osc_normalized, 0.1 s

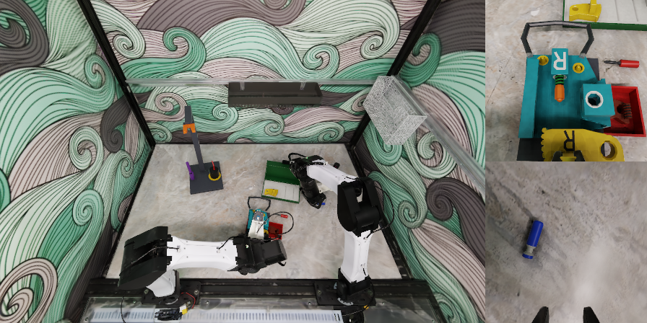R 323 -263 60, -13 -41 -90, -91 -31 27, 26. L 179 0 106, 74 -15 -66, -18 -98 3, 10. Camera -123 49 879, 64 1 -77, 0 -100 0

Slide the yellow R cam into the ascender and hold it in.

[0.027, 0.007, 0.003, -0.039, -0.073, -0.071, 0.43, 0.013, 0.001, -0.004, -0.002, -0.004, -0.001, 1.00]
